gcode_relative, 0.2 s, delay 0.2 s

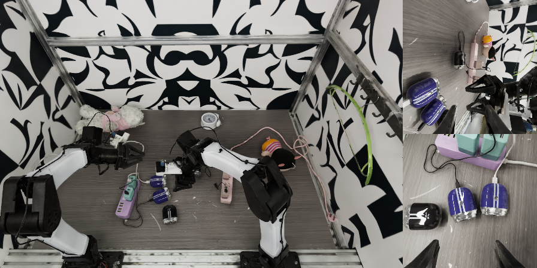R 268 35 101, -11 55 -83, 98 19 0, 68. L 339 169 159, 23 -88 -42, 3 -42 91, 31. Camera -132 -67 891, 63 0 -78, 0 -100 0

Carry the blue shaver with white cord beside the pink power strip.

T1 G91 G1 X12.8 Y18.5 Z1.1 A2.6 B0.3 C-1.8 S68.0
T2 G91 G1 X11.3 Y-2.5 Z-18.7 A-1.4 B2.1 C-3.5 S29.9
